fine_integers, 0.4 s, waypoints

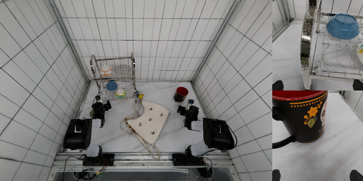R 380 -373 62, 87 -18 -45, -21 -98 -3, 92. L 406 337 97, 92 18 -35, 21 -98 5, 92. Camera -124 56 882, 65 -1 -76, 0 -100 1
37979,-37337,6155,25884,-2978,15933,9240,40562,33723,9651,-24990,-3188,-17436,9240

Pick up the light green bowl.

37979,-37337,6155,25884,-2978,15933,9240,38063,34224,10151,-26478,71,-16800,3363
